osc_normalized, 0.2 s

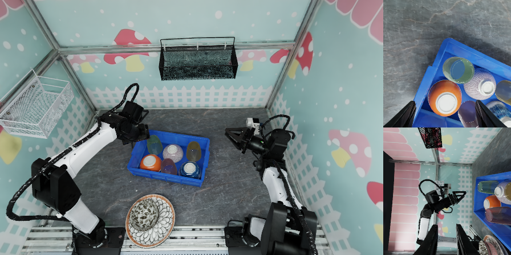R 316 -220 301, 52 85 -1, 4 -3 -100, 24. L 381 170 189, 44 -1 -90, 21 -97 11, 74. Camera -129 -76 880, 63 0 -77, -1 -100 -1

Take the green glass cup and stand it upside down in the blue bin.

[0.000, 0.000, 0.000, 0.000, 0.000, 0.000, 0.49, -0.025, 0.022, 0.012, 0.000, 0.000, 0.000, -0.57]
